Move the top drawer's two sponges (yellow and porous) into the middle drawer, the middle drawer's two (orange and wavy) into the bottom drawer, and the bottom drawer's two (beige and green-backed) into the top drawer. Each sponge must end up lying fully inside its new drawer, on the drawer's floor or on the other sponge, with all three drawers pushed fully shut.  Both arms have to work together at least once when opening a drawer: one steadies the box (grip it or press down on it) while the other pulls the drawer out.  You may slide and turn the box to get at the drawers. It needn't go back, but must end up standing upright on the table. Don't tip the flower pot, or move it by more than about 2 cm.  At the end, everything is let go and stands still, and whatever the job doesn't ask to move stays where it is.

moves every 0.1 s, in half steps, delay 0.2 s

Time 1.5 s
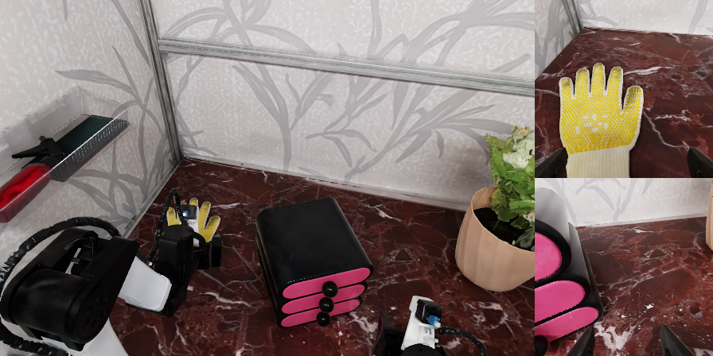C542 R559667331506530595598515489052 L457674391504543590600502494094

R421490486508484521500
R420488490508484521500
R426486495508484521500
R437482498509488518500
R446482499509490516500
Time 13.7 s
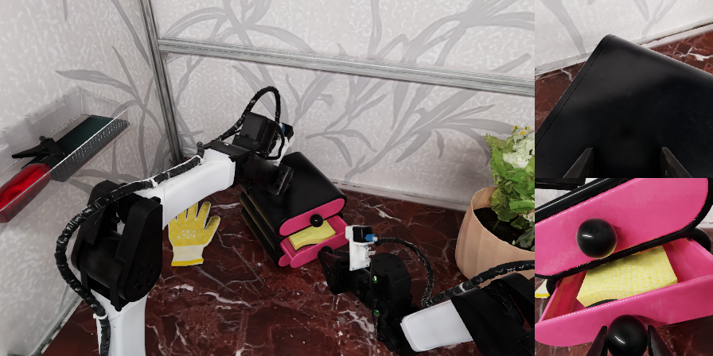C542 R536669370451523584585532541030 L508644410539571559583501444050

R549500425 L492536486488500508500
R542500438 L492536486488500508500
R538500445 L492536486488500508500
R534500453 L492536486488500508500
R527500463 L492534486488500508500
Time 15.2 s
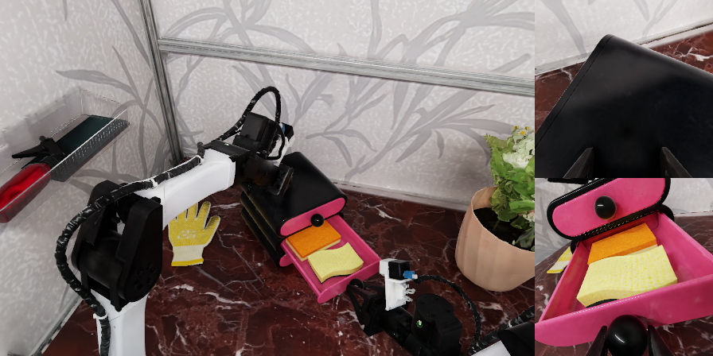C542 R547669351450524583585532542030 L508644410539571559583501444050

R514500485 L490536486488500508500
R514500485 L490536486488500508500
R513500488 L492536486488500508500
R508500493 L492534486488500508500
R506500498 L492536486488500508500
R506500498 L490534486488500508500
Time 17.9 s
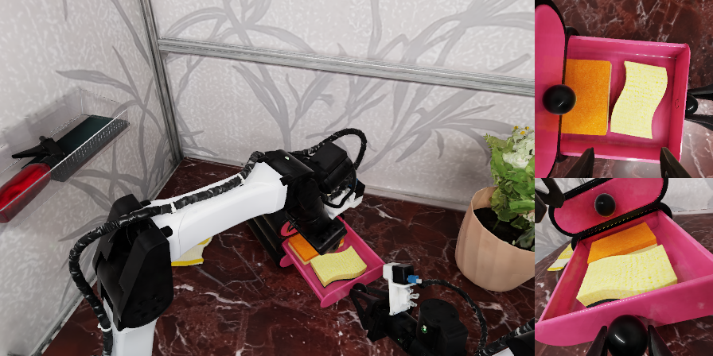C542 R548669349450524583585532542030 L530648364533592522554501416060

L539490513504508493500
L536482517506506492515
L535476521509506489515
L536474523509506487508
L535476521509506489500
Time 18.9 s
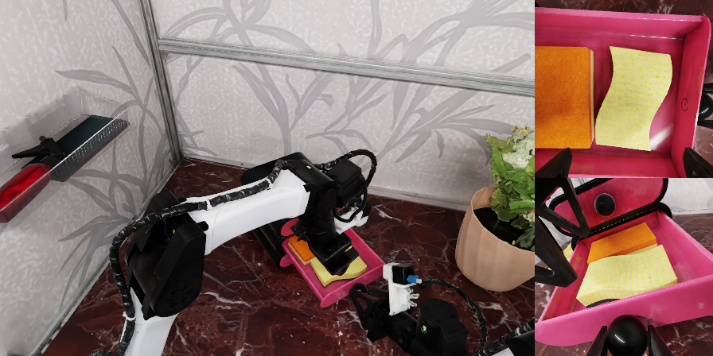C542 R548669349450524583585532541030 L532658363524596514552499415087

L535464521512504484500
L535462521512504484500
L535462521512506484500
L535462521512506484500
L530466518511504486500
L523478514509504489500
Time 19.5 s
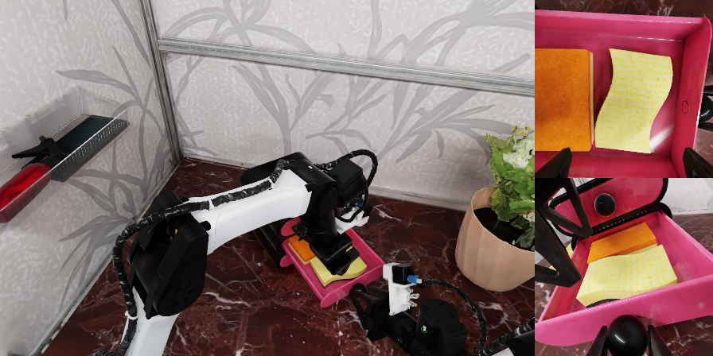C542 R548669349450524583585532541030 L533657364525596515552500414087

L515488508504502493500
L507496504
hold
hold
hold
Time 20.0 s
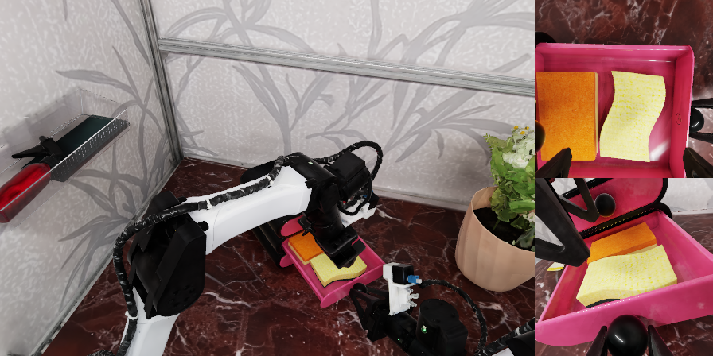C542 R548669349450524583585532541030 L536654366530594518551501414087

hold
L504508499501508498500
L506516500501518496500
L510530499502530493492
L512544497502538493492
L511548495502542491491
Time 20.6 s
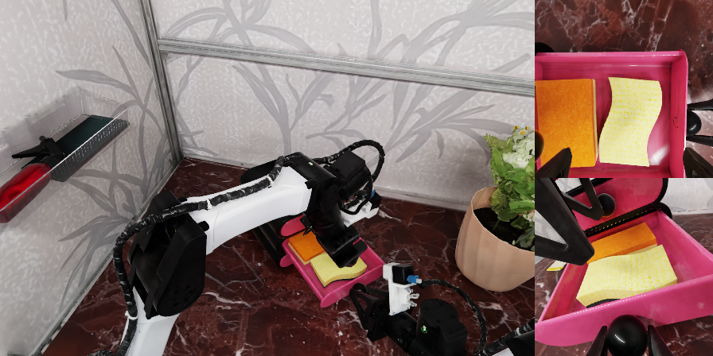C542 R548669349450524583585532541030 L539655366534593517544500410084

L513542500503542489495
L509546504504534491500
L505548503502524493500
L502544499499514496500
L498540501498508499500
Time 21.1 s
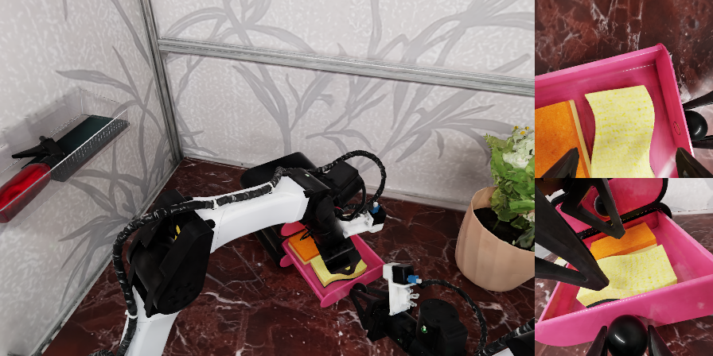C542 R548669349450524583585532541030 L541662365542590510523501403075

L497536503
L492536502
L490536501
L490534501
L490534501
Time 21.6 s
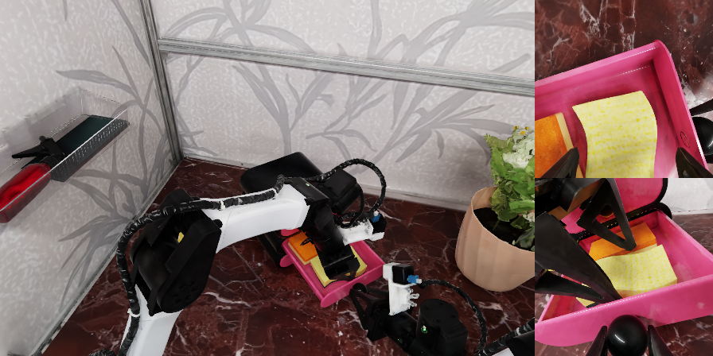C542 R548669349450524583585532541030 L543667365543590509519501402075

L487536500
L487534500
L487528500
L487522500
L487518500
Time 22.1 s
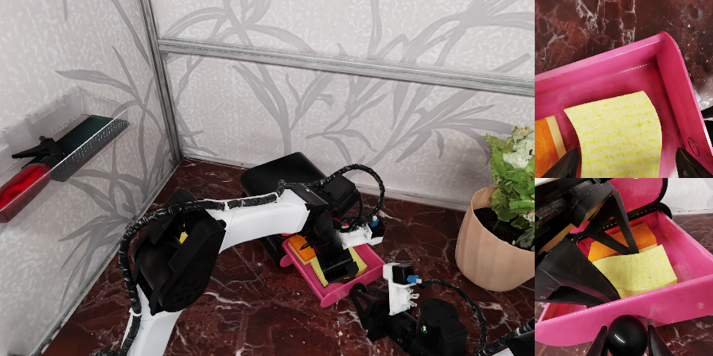C542 R548669349450524583585532541030 L543669366544590509519501402075

L485518498
L485518498
L487516498
L493510498
hold
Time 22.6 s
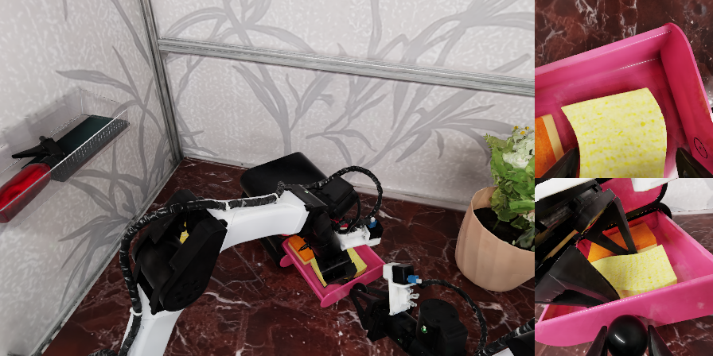C542 R548669349450524583585532541030 L541671366543590508520500402075

hold
L500500500500500500467
L500500500500500500467
L500502500500500500482
L500502500500500500495
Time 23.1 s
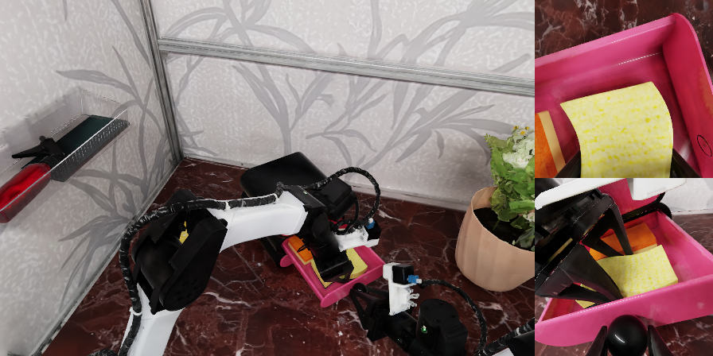C542 R548669349450524583585532541030 L541672365543590508520499402048

L500500500500500500495
L500500500500500500495
L500500500500500500505
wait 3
L496466501
L493430504
L475392499500496500500
L460362497502494499500
L431390478502488499500
L415416465503484497500
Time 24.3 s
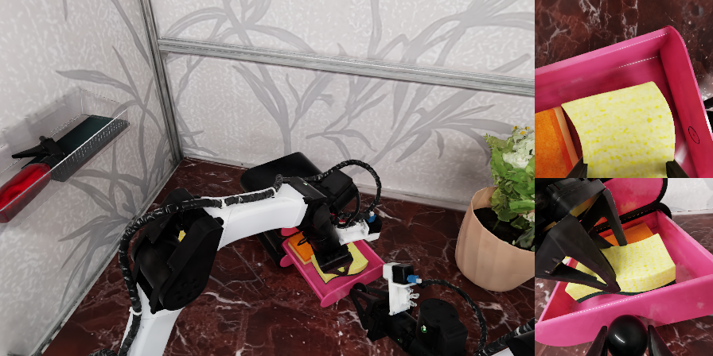C542 R548669349450524583585532541030 L539665366542591508521499402048

L404448457502480499500
L428470469502482499500
L436476479504480499500
L431478478506478498500
L417476474508476498500
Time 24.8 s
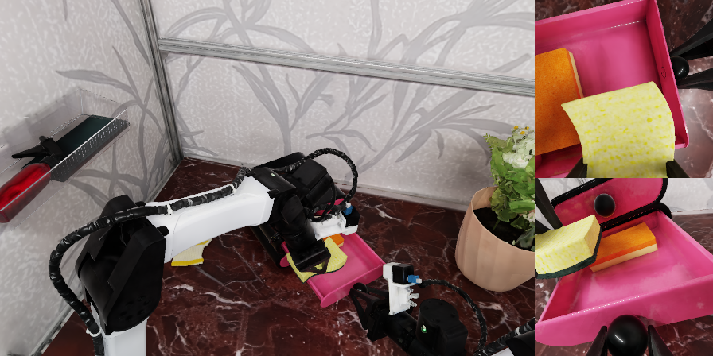C542 R548669349451524583585532541030 L525657359541591509528497404048

L437466485509480495500
L439468491511478495500
L433478492509476495500
L414490484506474498500
L435484492508478498500
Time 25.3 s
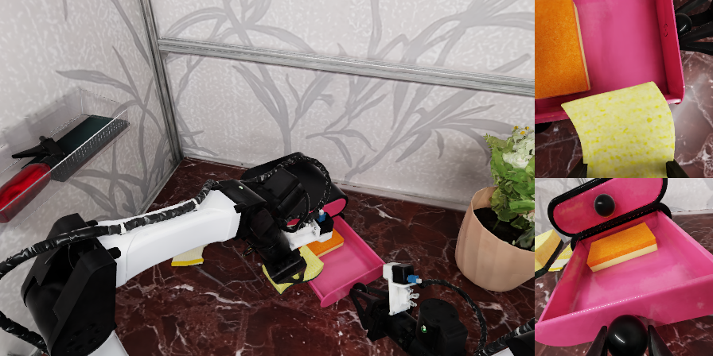C542 R548669349451524583585532541030 L511657353539591513537498407048

L442492509510484497500
L439510520508488498500
L424528526506490498500
L445512520508496498500
L462508526511502495500
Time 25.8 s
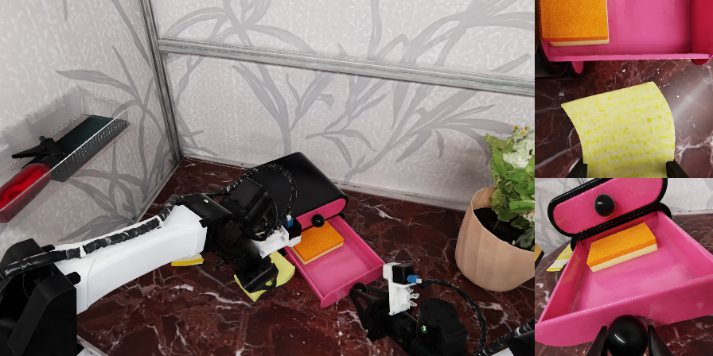C542 R548669349451524583585532541030 L495662354536592517549498413048

L469512536512506492500
L458526541510506493500
L465520535509504495500
L472528533507508496500
L475538535507508496500
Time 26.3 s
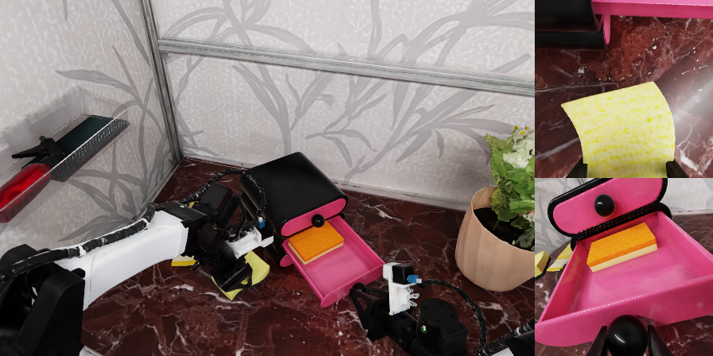C542 R548669349451524583585532541030 L484668360536591520551498414048

L477538530505508494500
L483544522505506496500
L502540514509508495500
L509538510509506495500
L507532510507504496500
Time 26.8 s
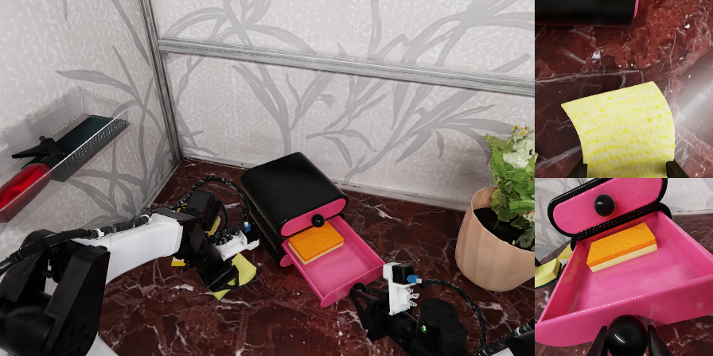C542 R548669349451524583585532541030 L480679363537591518549498413048

L508522512507502496500
L508516512507502496500
L507510510507500496500
L505508509505500496500
L504508507
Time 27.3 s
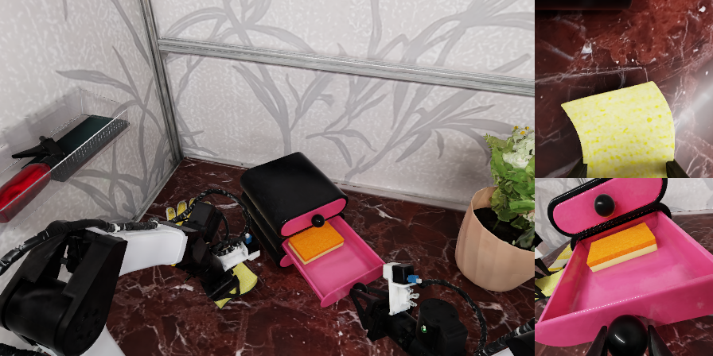C542 R548669349451524583585532541030 L480686363537591519548498412048

L504510505
L503512503
L503508503
L504502505
L504496505
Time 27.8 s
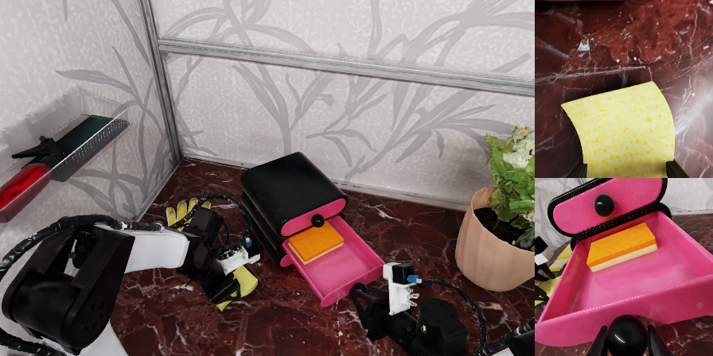C542 R548669349451524583585532541030 L480689364538591519548499412048

L503494503
L502494501
L502496501
L502496501
L502496499
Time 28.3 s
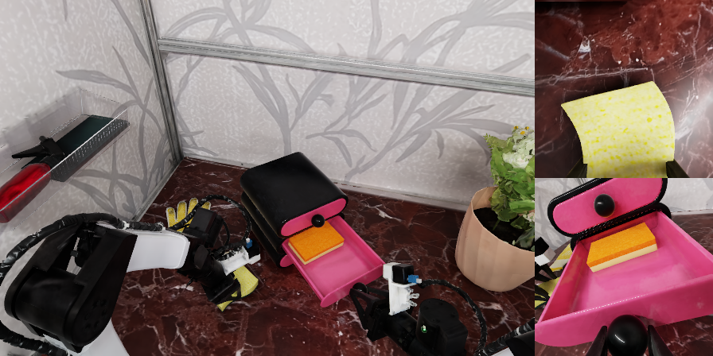C542 R548669349451524583585532541030 L481689364538590520548499412048

hold
hold
L501496502
L501496502
L501496502
L501496502
L501496502
L501496502
L501496502
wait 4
L500498500500500500527
L500498500500500500527
L500500500500500500516
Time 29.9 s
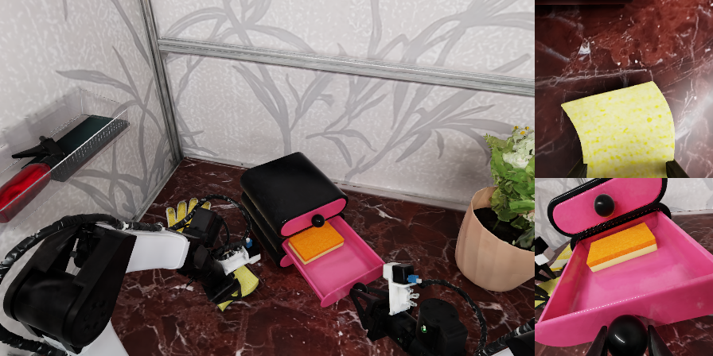C542 R548669349451524583585532541030 L481689364539590520548499412058

hold
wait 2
L501468498
L501434498
L518396482
L532376468
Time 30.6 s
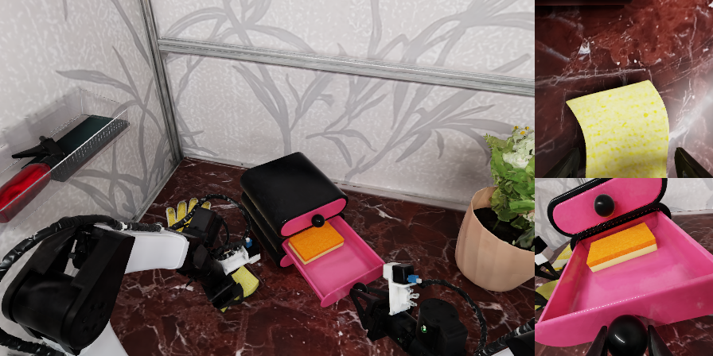C542 R548669349451524583585532541030 L481686364539590520548499412074

L539378443
L539390428490498507500
L540412438488490510500
L545426454490482509500
L544456479498466507495
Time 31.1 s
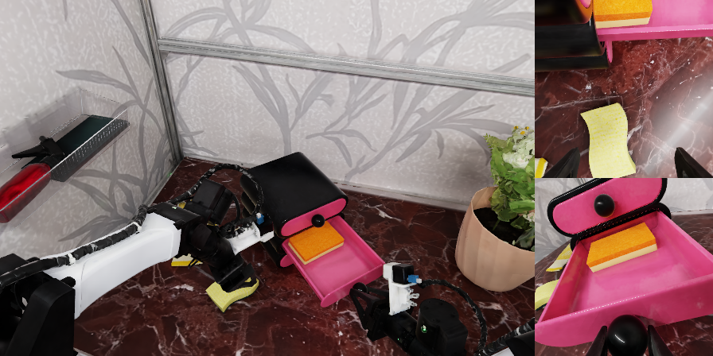C542 R548669349451524584585532541030 L491659358544587524545502411074

L541476498504454505495
L541494519509444504490
L549494538517438501490
L561492553522436498490
L566490560526436495490
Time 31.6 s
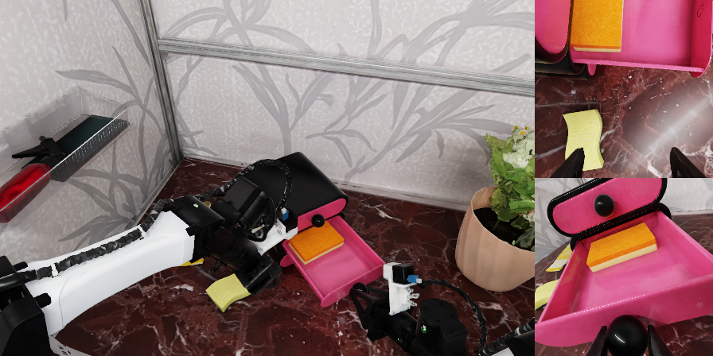C542 R548669349451524584585532541030 L501653353537588530560502420061

L567486564527436494490
L567484564529434492490
L566484562529436492490
L562486557529436492490
L557494558527440494490
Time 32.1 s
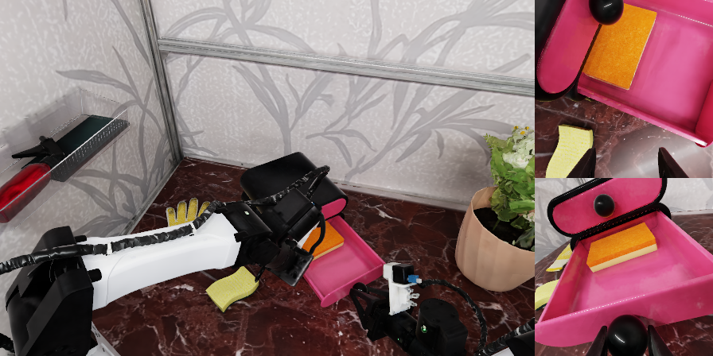C542 R548669349451524584585532541030 L515654359525584548582509443043

L551502560527444494490
L542522565522458498490
L537538570519470501490
L530532560515482502490
L522528562513488500490
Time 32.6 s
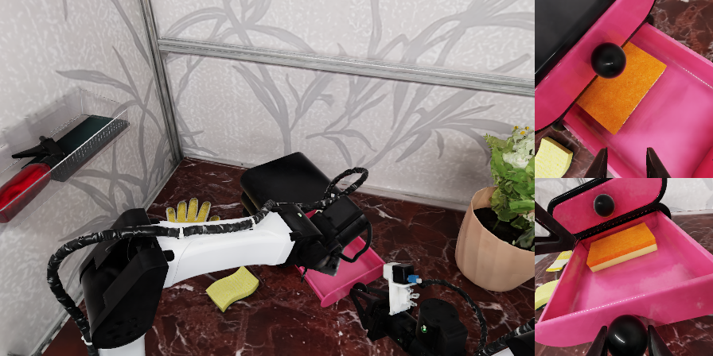C542 R548669349451524584585532541030 L527657367513579560593510466024

L511524568512490499490
L507514560513492500492
L502516558511494501494
L502514549509498504495
L500514550509498504495
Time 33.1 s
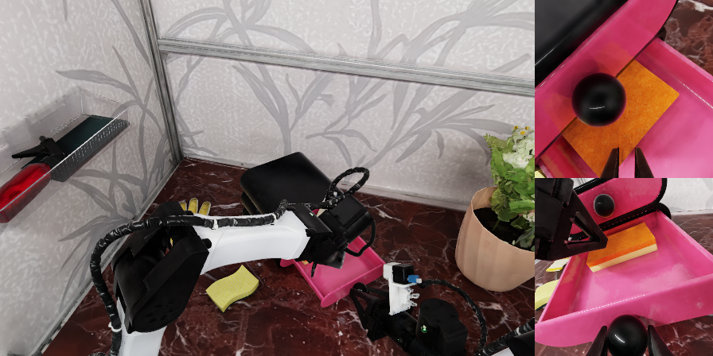C542 R548669349451524584585532541030 L529663376511577562595510470007

L502510541507500504500
L504510528507500502500
L509506516507500502500
L508514512505500503500
L505522511506500505500
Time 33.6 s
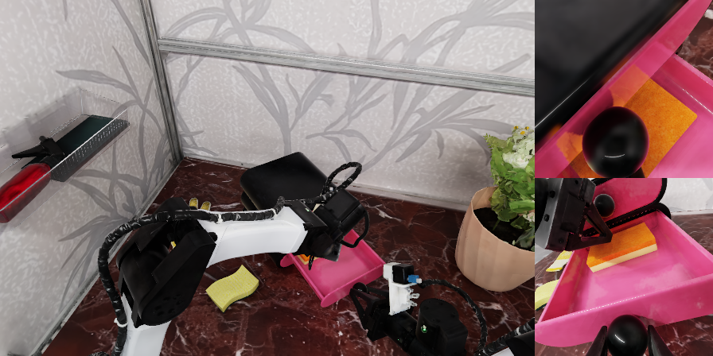C542 R548669349451524584585532541030 L528664380511576564595510471000

L503528512506500505500
L501536510504500505500
L498542507502498508500
L495546506502498508500
L495542506502498508500
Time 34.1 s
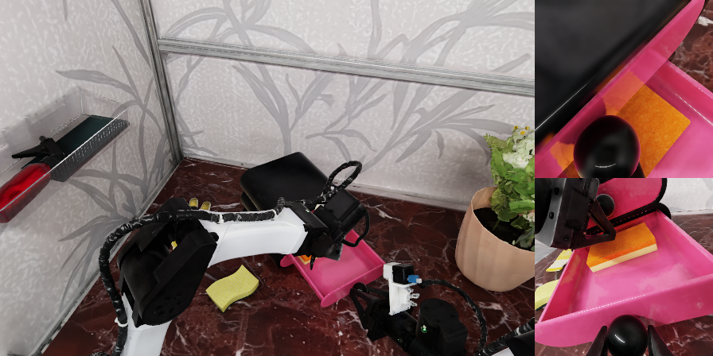C542 R548669349451524584585532541030 L529664381513575564595508471000

L495536506502498508500
L496528507502498508500
L495526506502498508500
L495524506502498508500
L495524506502498508500
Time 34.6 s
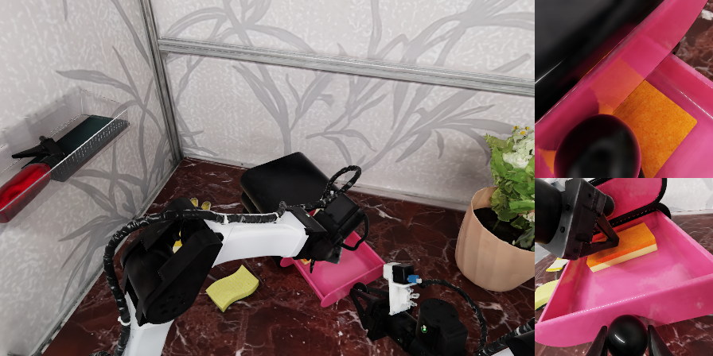C542 R548669349451524584585532541030 L529667381513576564595509471000

L495522506502498508500
L493514504504498507500
L492508502504498505500
L494508500
L493508498
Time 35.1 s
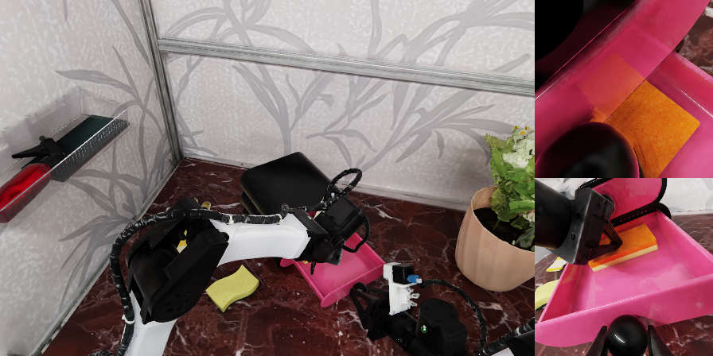C542 R548669349451524584585532541030 L530669382512575565595510471000

L495508497
L494506495
L494506495
L494506495
L494506495
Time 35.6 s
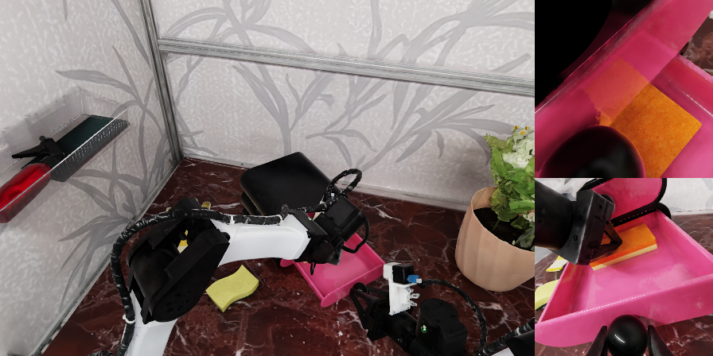C542 R548669349451524584585532541030 L529669383511574566595511472000

L496506495
L497506497
L497506497
L497506497
L499506496
L499504496
L499504496
L499504498
L499504498
L499504498
L514506475496506501500
L526508455494512502500
L536508437490518501500
L547508419488524501500
L556506406484528501500
L560508399479532500500
L546508416480526497500
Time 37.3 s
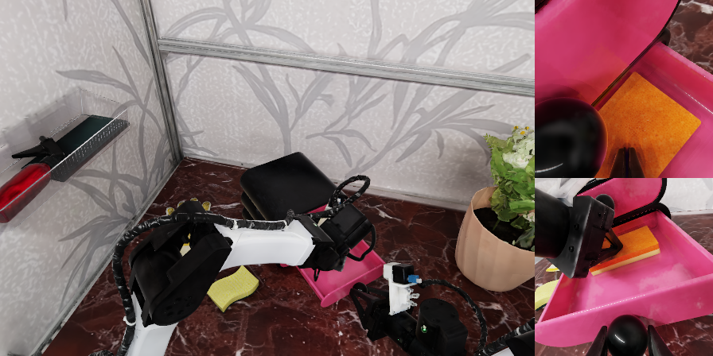C542 R548669349451524584585532541030 L532669377512574567594514468000

L533508436480520497500
L524482455482516495500
L523456464482514495500
L523440466482518495507
L521422473486518494507
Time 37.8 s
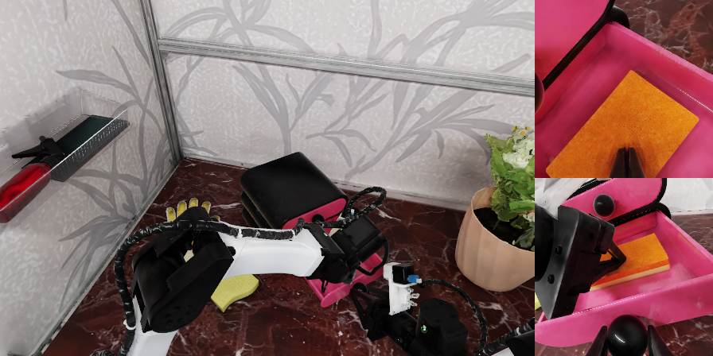C542 R548669349451524584585532541030 L536669372514576564591515462000

L520422482488526493521
L520420490487534491518
L520418496486542489527
L519412501486546489518
L520406503488548487528
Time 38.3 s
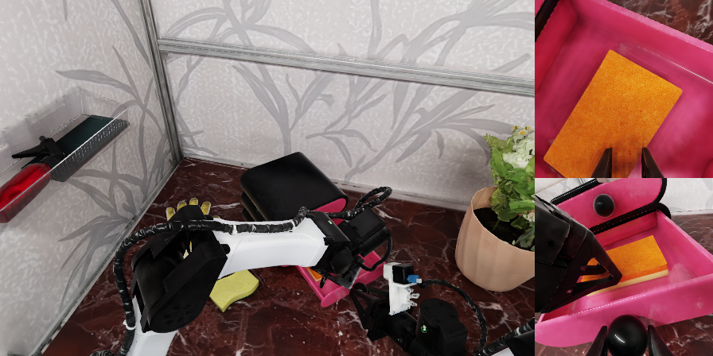C542 R548669349451524584585532541030 L535669365515587546582515444029

L521404502487550485519
L522408498487552485529
L522410496488554487519
L520418496490548488522
L520432496491544490513
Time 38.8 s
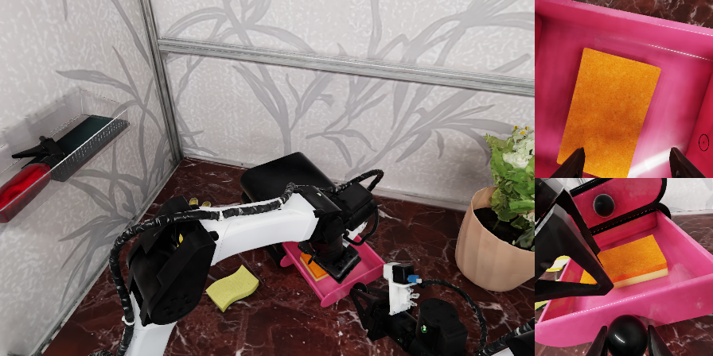C542 R548669349451524584585532541030 L534663364522594527563507423075

L518450499493532490507
L517464501497520490500
L518466505502510487500
L522458510506506484500
L525456515507504481500
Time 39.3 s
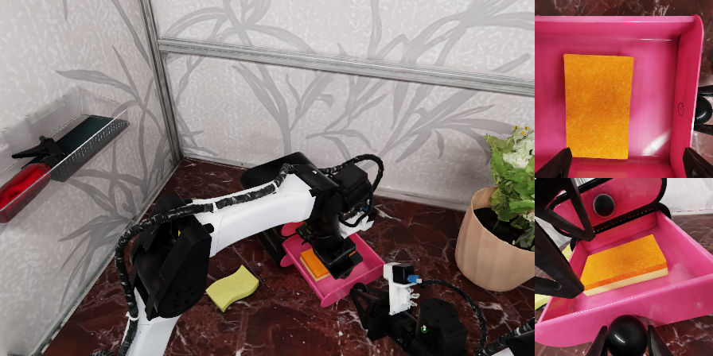C542 R548669349451524584585532541030 L534660362523596514549501413087

L525456515510502483500
L523458516510500483500
L519464515508500485500
L514470511507500490500
L509474508506498492500
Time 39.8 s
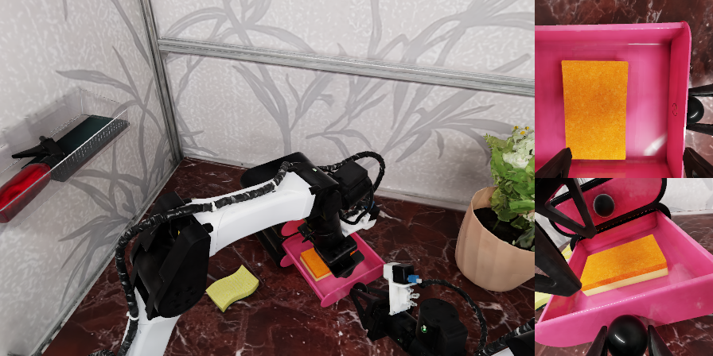C542 R548669349451524584585532541030 L536658363527595515547500412087

L505480503505500494500
L501486502
L500490500
hold
hold
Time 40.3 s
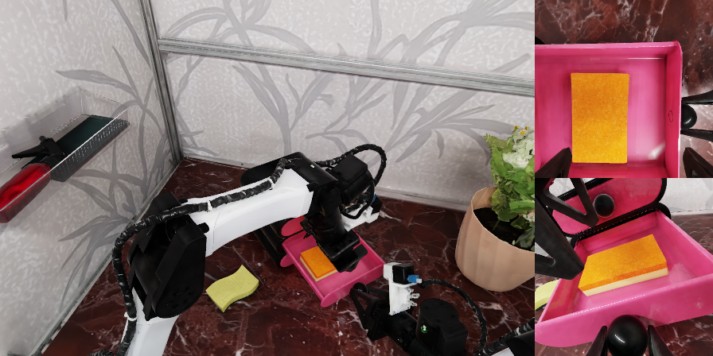C542 R548669349451524584585532541030 L537654364531594517547500412087

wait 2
L486522515503492503500
L473542529508486506500
L472544527508488506500
L471554527508486506500
L477550528507486504500
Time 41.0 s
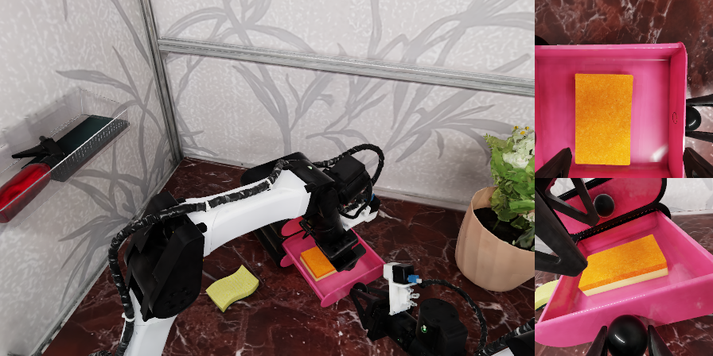C542 R548669349451524584585532541030 L535657366530594519549502413087

L479548527507488504500
L483544522507490504500
L490542515505492503500
L492542509503494503500
L492538507503494503500
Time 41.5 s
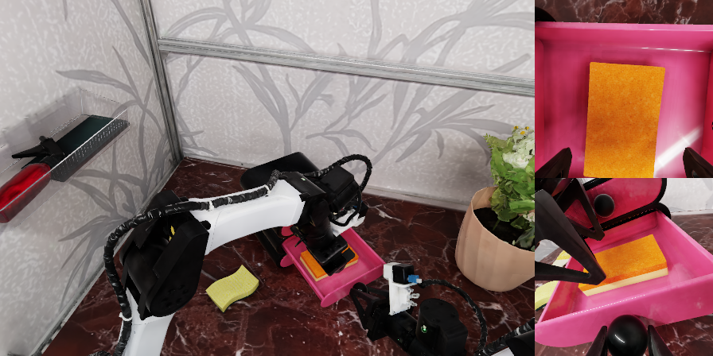C542 R548669349451524584585532541030 L532664369528593524553506415087

L491534505501494504500
L490534503501494504500
L490534503499494504500
L490540503499496504500
L490538503499496504500
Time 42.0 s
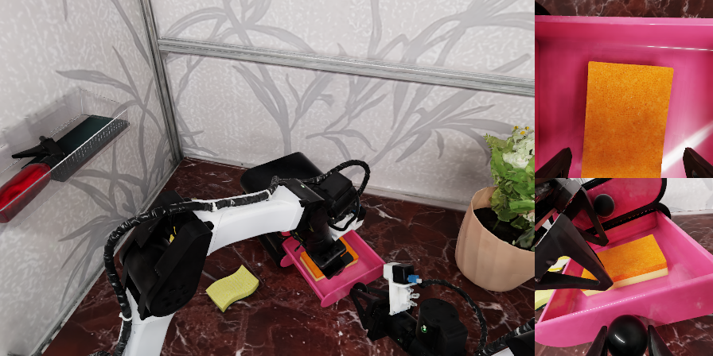C542 R548669349451524584585532541030 L533667370528593525553506415087

L490536503499496504500
L490532503499496504500
L492530502499496504500
L490528503499496504500
L490528503499496504500
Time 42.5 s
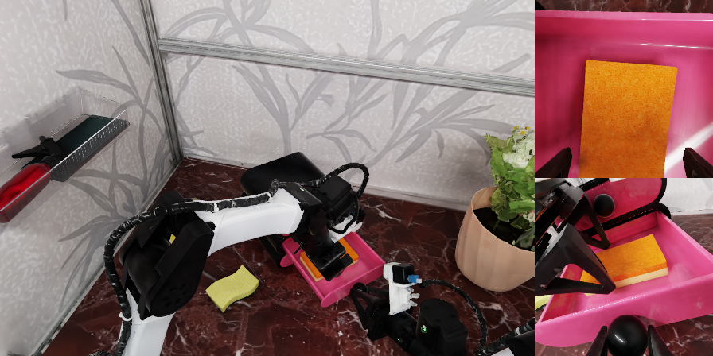C542 R548669349451524584585532541030 L533668370529592525553506416087

L492524502499496504500
L492520500497496505500
L494516500
L495516497
L495514497
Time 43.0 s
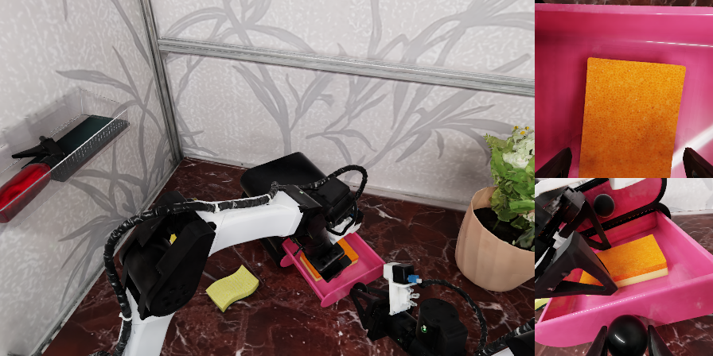C542 R548669349451524584585532541030 L532670370528592526554507416087

L497512497
L497506497
L497502497
L497500497
hold
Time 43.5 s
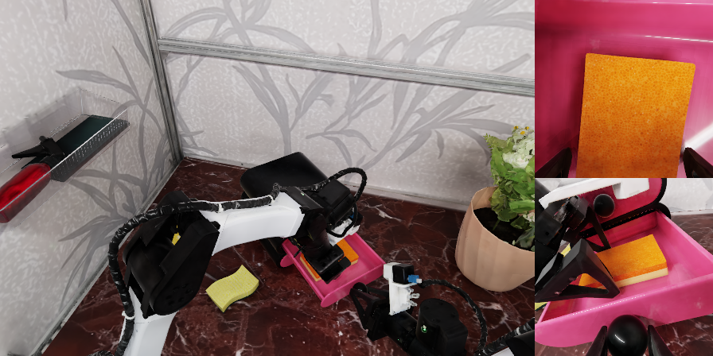C542 R548669349451524584585532541030 L532671370527593526555507417087

hold
hold
hold
L500498500500502500463
L502498499502502499463
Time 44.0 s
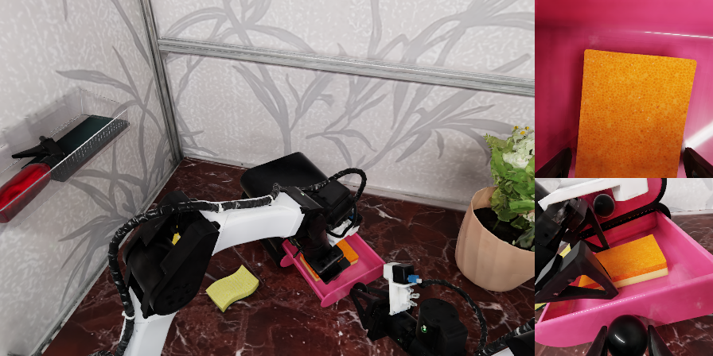C542 R548669349451524584585532541030 L531672370526593525555507417087

L502498499502502499480
L502498499502502499492
L502498499502500499492
L502498499502500499492
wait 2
L502496501
L502496501
L502496501
L502496501
L501496502
hold
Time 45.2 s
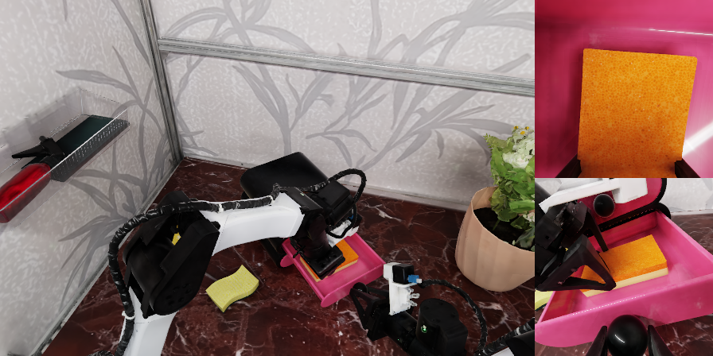C542 R548669349451524584585532541030 L531672370526593525555507417059

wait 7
L510476485500500500505
L518456468
L510414470
L502376472
L477384463499500496500
L449414446497500497500
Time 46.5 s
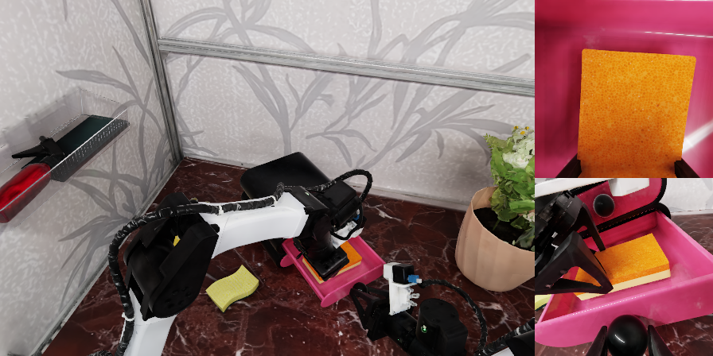C542 R548669349451524584585532541030 L533667367525594525554508416059

L432456430492502502500
L429492423489504505500
L437506420488506503500
L440510417488506501500
L464502440491506498500
